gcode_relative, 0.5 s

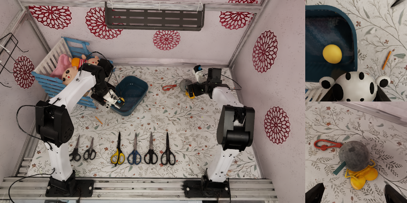R 504 -290 110, 62 26 -74, 38 -93 -1, 91. L 394 171 131, 9 -5 -99, -82 56 -10, 47. Camera -107 -39 918, 53 -2 -85, 0 -100 2

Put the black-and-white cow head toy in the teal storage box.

T1 G91 G1 X0.0 Y0.0 Z0.0 A0.0 B0.0 C0.0 S92.3
T2 G91 G1 X25.5 Y-47.2 Z-6.7 A-2.0 B-1.4 C2.1 S43.3
